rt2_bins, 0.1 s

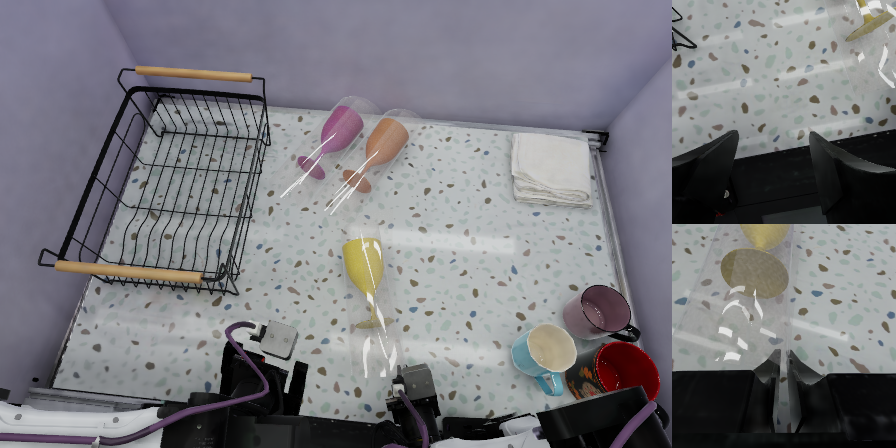R 116 -132 46, 94 15 -30, 19 -97 12, 8. L 93 91 135, 69 -19 -70, -27 -96 -2, 72. Camera 5 -14 867, 44 1 -90, 1 -100 0

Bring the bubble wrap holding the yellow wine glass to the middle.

0 128 128 128 128 128 127 255 128 128 128 128 128 128 43
